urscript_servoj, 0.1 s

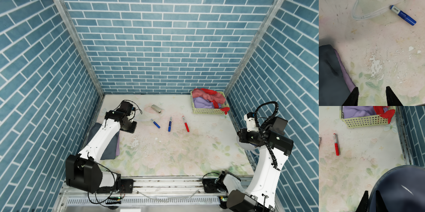R joints -35 54 70 -74 -20 -23, 204 -376 271, 60 -1 -80, -8 -99 -6, 11. L joints -14 79 68 -61 0 0, 289 231 175, 31 -8 -95, -25 -97 0, 42. Camera -125 69 895, 64 -2 -77, -1 -100 2
servoj([-0.6121, 0.9430, 1.2221, -1.2858, -0.3464, -0.4017]) # right
rq_move(225) # right
servoj([-0.2441, 1.3747, 1.1948, -1.0650, 0.0008, 0.0086]) # left
rq_move(142) # left

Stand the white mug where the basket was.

servoj([-0.3392, 1.1341, 1.4478, -1.1993, -0.3420, -0.4722]) # right
rq_move(255) # right
rq_move(139) # left
